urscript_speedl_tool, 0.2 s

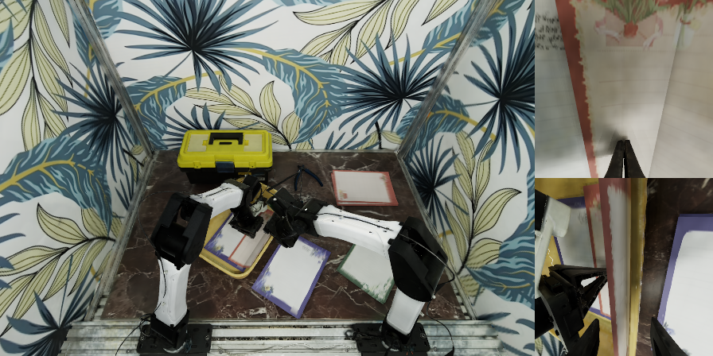R 23 784 389, -38 90 21, 77 44 -46, 46. L -44 863 427, 22 97 -13, 84 -26 -47, 0. Camera 883, 1 78 62, 100 -1 0

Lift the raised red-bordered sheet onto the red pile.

speedl(in_tool([0.000, 0.000, 0.000, 0.00, 0.00, 0.00]), a=5) # right
rq_move(117) # right
speedl(in_tool([-0.002, 0.000, 0.000, 0.00, 0.00, 0.00]), a=5) # left
rq_move(255) # left
